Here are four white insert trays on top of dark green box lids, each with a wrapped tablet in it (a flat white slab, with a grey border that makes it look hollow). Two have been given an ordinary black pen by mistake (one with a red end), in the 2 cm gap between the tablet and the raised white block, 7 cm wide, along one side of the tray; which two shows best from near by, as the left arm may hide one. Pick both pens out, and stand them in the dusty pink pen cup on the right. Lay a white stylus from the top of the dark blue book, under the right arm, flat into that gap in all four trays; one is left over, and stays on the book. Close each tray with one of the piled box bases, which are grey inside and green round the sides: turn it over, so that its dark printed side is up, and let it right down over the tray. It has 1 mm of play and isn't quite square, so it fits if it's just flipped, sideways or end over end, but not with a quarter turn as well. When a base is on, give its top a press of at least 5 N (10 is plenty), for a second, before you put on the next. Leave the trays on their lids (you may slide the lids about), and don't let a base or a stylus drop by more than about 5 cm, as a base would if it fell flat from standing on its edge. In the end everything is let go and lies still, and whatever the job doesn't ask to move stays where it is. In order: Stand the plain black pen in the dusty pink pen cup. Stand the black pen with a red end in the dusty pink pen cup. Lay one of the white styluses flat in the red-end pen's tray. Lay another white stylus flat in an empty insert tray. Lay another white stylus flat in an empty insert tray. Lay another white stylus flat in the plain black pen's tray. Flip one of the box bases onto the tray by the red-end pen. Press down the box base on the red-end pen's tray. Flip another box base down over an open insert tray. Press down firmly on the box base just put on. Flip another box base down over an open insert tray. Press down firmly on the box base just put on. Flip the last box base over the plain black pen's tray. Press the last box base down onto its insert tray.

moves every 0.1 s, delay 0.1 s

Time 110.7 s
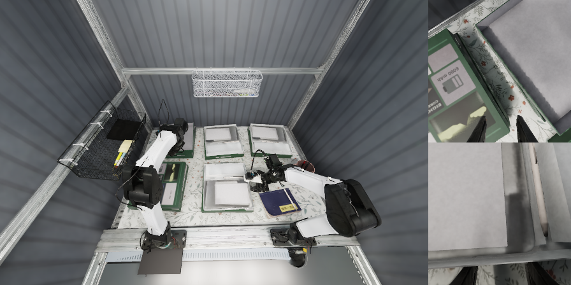C551 R552689324440580502501498600050 L439660362462590524557502582029

R502502498 L500493509503498501500
R501502497 L500506504
R500502497 L499512500497499502500
R500502497 L499512500497499502500
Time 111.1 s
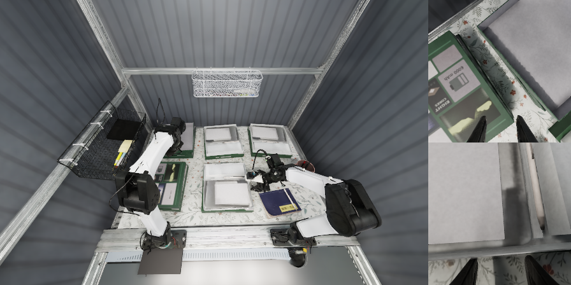C551 R553689325440580503502498600050 L439656362464589527559499581029

R506507495497500499500 L499513501497498503500
R513512493496500497500 L499512501498497503500
R509515492496500498500 L498509501498496503500
R504517492496500498500 L496504501500496503500
R498516492496499498500 L497502501500496503500
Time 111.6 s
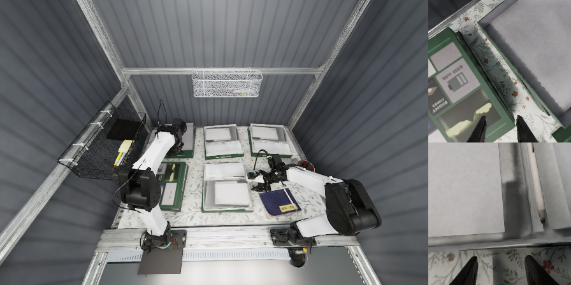C551 R554690324440580502502499600050 L438659362463590524557502582029

R496511495 L498500502501496503500
R494508497 L498501504501494503500
R493507497 L498501507502492504500
R493508498 L497504512503485506500
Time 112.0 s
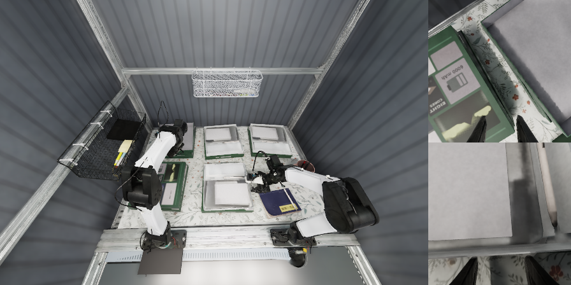C551 R553692323440580500501500600050 L438661363460589522553502585029

R494508498 L496507515503480508500
R491507498 L495510516503476509500
R489507498 L494511514502474510500
R487506498 L493509511502473511500
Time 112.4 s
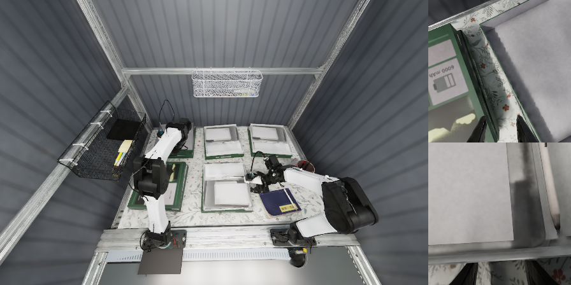C551 R552692323442581500501501600050 L438666371451586515533502594029

R486506498 L492508509502472511500
R484506499 L492507505501474511500
R483505499 L492506501500475510500
R481505500 L492504496500481509500
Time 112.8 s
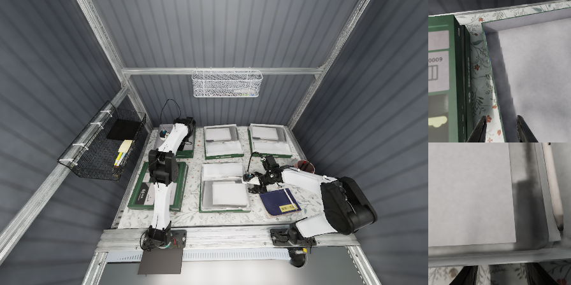C551 R549693322442582499501501600050 L437670379442581506507498600029

R480504500 L493501493500486508500
R478504501 L493498490498491507500
R477503502 L495496492498493506500
R477503503 L496497492497496505500
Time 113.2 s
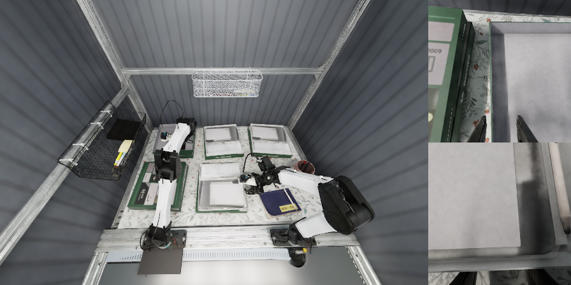C551 R544693321443582498500502600050 L436672380439579503495493600029

R477502505 L497498492496498504500
R476500506501502502500 L497498492494499503500
R475499507502502503500 L497498492494500503500
R474499508502502503500 L498498491494500503500
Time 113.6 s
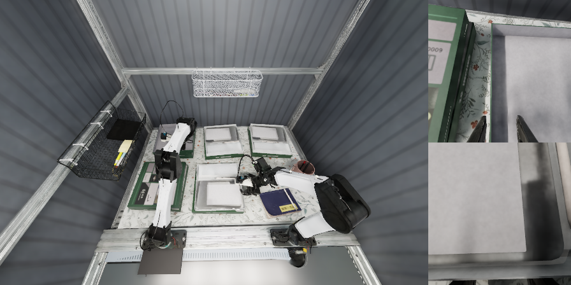C551 R540694320444582497501504600050 L436672380438579503494491599029

R474499509502502503500 L497498491494500503500
R479498510503501503500 L498498491493500503500
R484498510503501503500 L498498491493500503500
R495498510503501503500 L498498490493500502500
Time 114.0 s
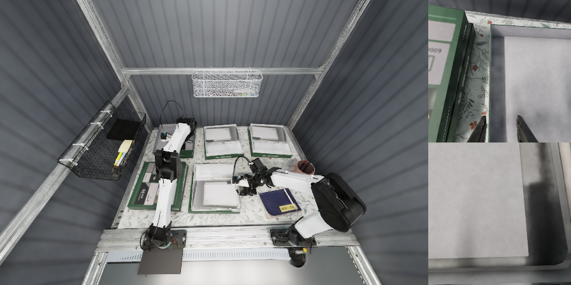C551 R536694320443582497501504600050 L435672380437578503494491599029

R503498510503501503500 L498497490493500502500
R511493510503501503500 L498498489493500502500
R518488509503501502500 L498498489493500502500
R521467505 L499498489493499501500
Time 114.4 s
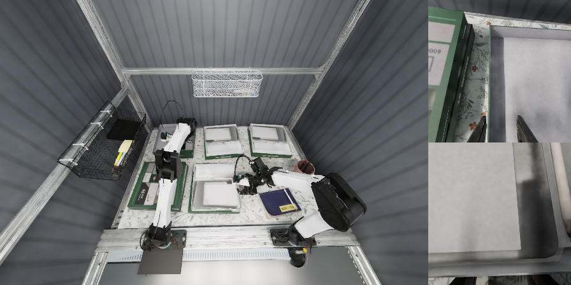C551 R537694321442582498502504600050 L435672381437577503494491599029

R520446502 L498499489493499501500
R515438501502498501500 L498499489493499501500
R513442498 L498499489493499501500
R510469492497498499500 L498499489493499501500
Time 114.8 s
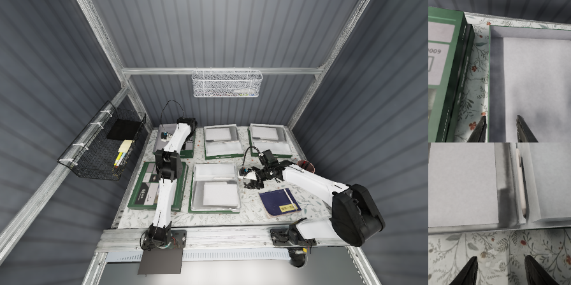C551 R543675326440580505503496600050 L436672381437577504494491599029

R508491488494498498500 L498499489493499501500
R505502490495499498500 L498499489493499501500
R503502495497500499500 L498499489493499501500
R501500499 L498498489493499501500
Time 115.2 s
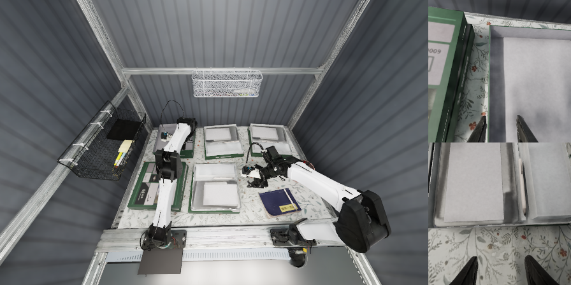C551 R545672323441581500501501600050 L436672381437577503494491599029

L498498489493499501500
L498498489493499501500
R500500502 L498498489493499501500
R500500502 L498498489493499501500
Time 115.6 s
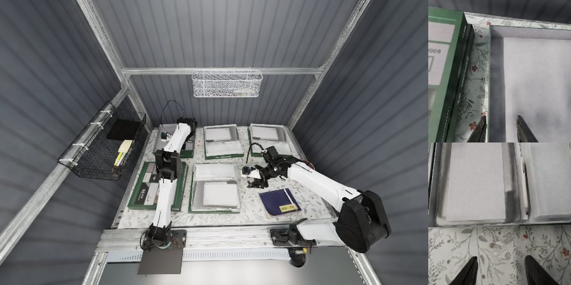C551 R545672322441581499502502600050 L436672381437577503494491599029

L499498489493500501500
L499498489493500501500
L498498489493499501500
L498498489493499501500
L498498489493499501500
L499505483490500501500
L499511477486500502500
L499519475484499502500
L499522478485498501500
L500519483489499501500
L501518485490499501500
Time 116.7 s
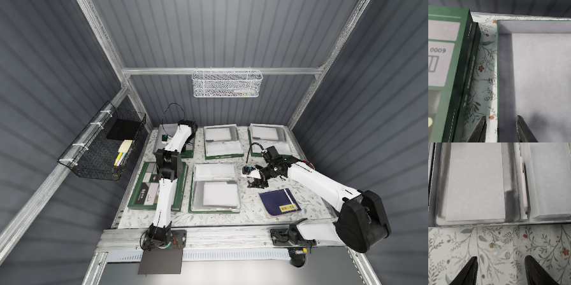C551 R545672322441581499502502600050 L435677378436577497494498600029

L501513486492499501500
L501507489494499500500
L501504490495499500500
L501503491495499500500
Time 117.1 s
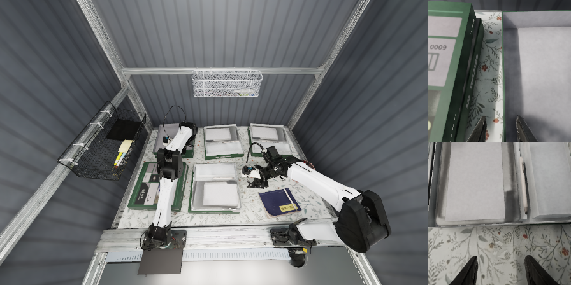C551 R545672322441581500502502600050 L435680376435576494494502600029

L501503491495499500500
L501503491495499500500
L501501491495500500500
L500499492496500500500
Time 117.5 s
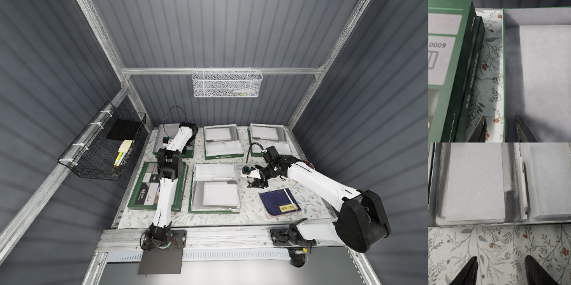C551 R545672322441581499502502600050 L435681376436576493493503600029

L500498492496500500500
L499498492496500501500
L498498492496500501500
L498498492496500501500
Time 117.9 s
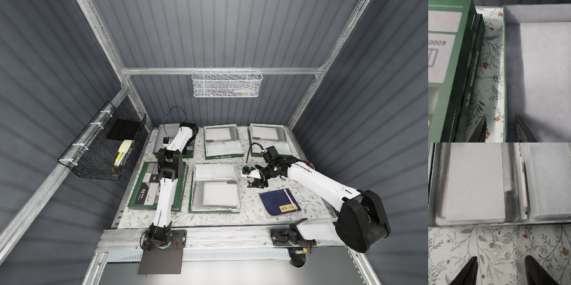C551 R545672322441581499502502600050 L436681376436577493493503600029

L498497492496500501500
L498496493497500501500
L498496494497500501500
L498496494497500501500
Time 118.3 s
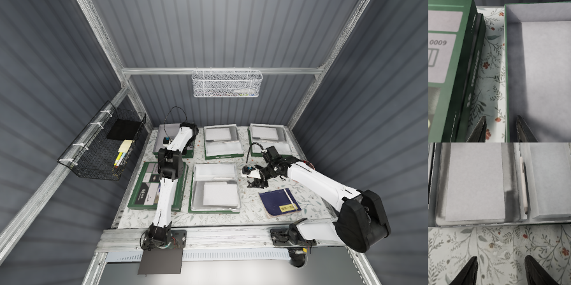C551 R545672322441581499502502600050 L436682375436577493493504600029

L498495495
L498495495
R500496500503499500512 L498495495497500501470
R500493501506498501512 L498495495497500501470
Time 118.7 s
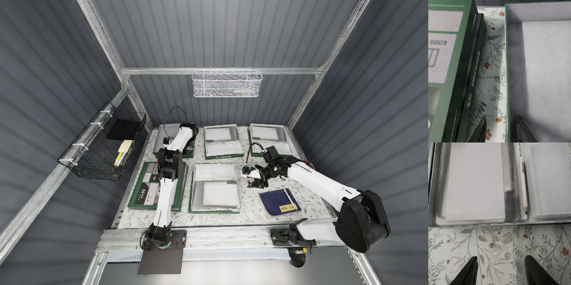C551 R545672322441581499502502600053 L436682375436577493493504600020

R500488501512498501506 L499495494497500501488
R501482501516497502500 L498497492495501501500
R502477500522496503500 L498498492495501501500
R504479499524495502500 L498498492495501501500
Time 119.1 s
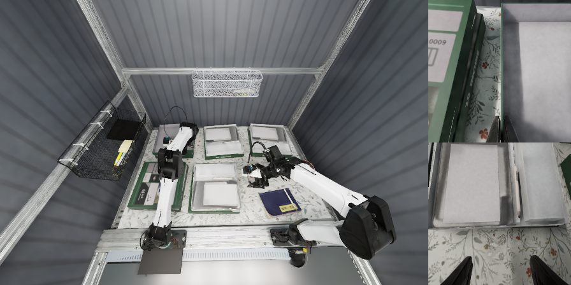C551 R544668324438578507501492600061 L436681376436577493492502600002

R504479500526495501500 L498486492498501501498
R503478502529495501500 L498474492502501501498
R503476503531495502500 L498455492507501501498
R502475503532495502500 L498436493512501501498
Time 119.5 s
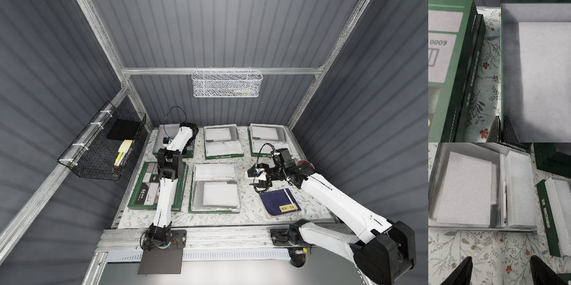C551 R545658323433570525497463593061 L436679375436577494493502600002

R502476505532495502500 L504423496516509501498
R501476506533495502500 L507419495517516502498
R501479506533495502500 L514434494513527504498
R502480506533495502500 L520450504513535504498
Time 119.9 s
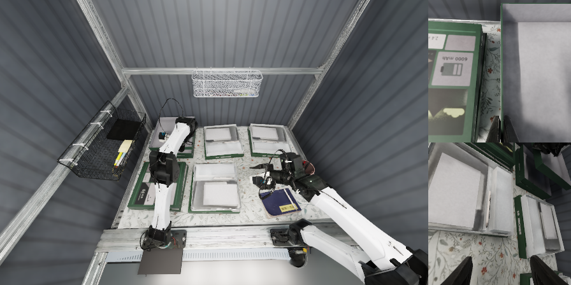C551 R545651323428558538494440580061 L437661370437578504502497600002

R502480507534496503500 L525467519515540503498
R501480507535495504500 L530474532518542501498
R501481506535495505500 L532473538520543500498
R500480506535495505500 L535469540521544498498
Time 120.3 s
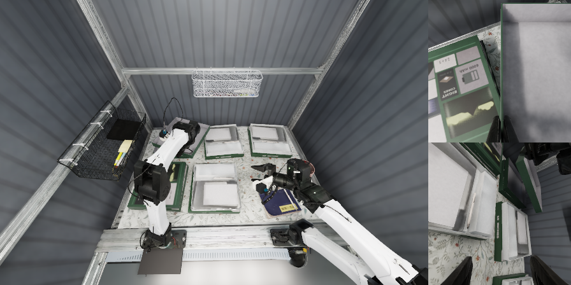C551 R546647324424543549493419559061 L443654360440577521541507591002

R499479505534495505500 L538465542521545496498
R499478504533495505500 L541463544521545495498
R500478504531496505500 L544463550520545494498
R500479503529497504500 L546464552520546494498
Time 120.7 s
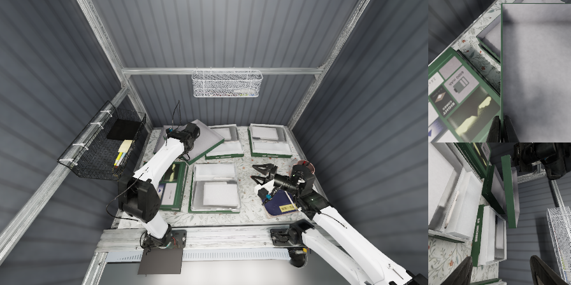C551 R546644325419523554495405532061 L450651360457579543579511560002

R498480503526497504500 L548464557519547493498
R497482503524498504500 L548463559519547493498
R493485507521498504500 L549459562520548492498
R490487509519499503500 L546454565521547491498
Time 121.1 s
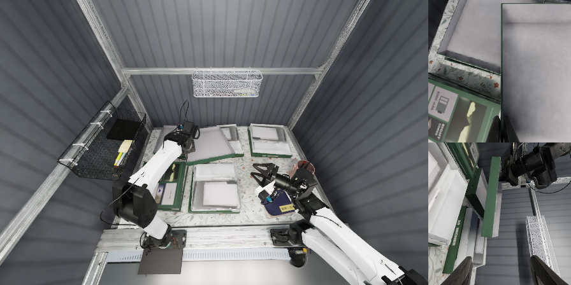C551 R544640326416508554498401512061 L459652364481584550598512518002

R485488512515500503500 L547451568521547491498
R482489512512501502500 L549454569521547491498
R484488511510503503500 L546458562520544492498
R488486513509505503500 L542462554519540492498
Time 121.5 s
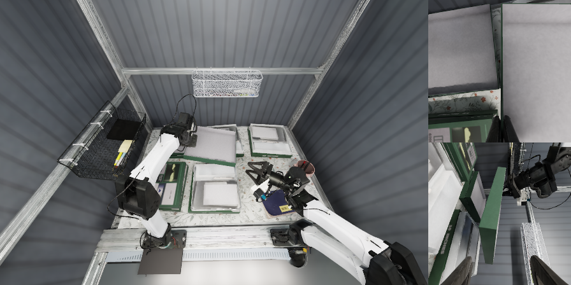C551 R539642328413506550497400507061 L467648373503586552598508481002

R493482513508506503500 L535464546518531492498
R496481512508506503500 L529464542519524492498
R500483509507506503500 L523466538519515491498
R501487506506505502500 L518467536520509491498
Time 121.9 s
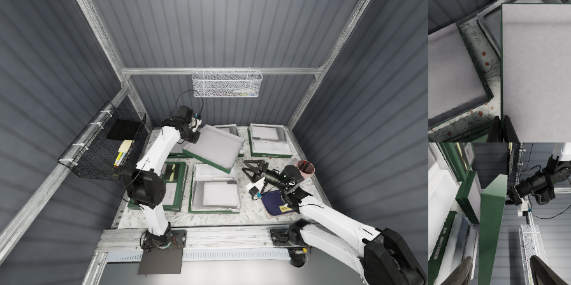C551 R535641331414504550498400505061 L473646378519587546589505454002

R502489505505505502500 L515468537520505490498
R502489504505504502500 L513468538521503490498
R502489504505504502500 L513468540521502490498
R502489504505504502500 L513467540521502490498
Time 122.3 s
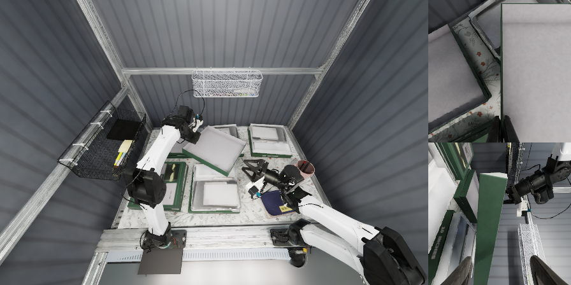C551 R535640331414503551498400504061 L474646377521588543586504449002

R502491503504504501500 L513468540521501491498
R501493502503503501500 L512470538521501492498
R501495501 L510474534519500494498
R501496500 L508477530517500495498
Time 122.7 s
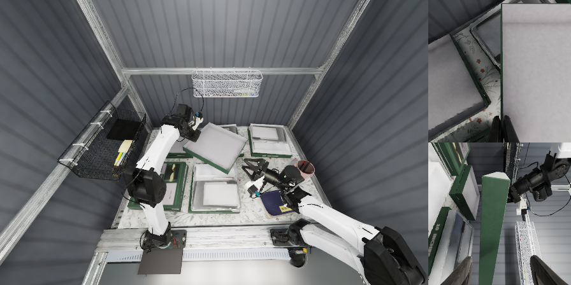C551 R535639332416501554499400501061 L476643380526584548586503448002

R501497500 L506480526515500496498
L505482523513499497498
L503485519511499497498
L502488515509499498498
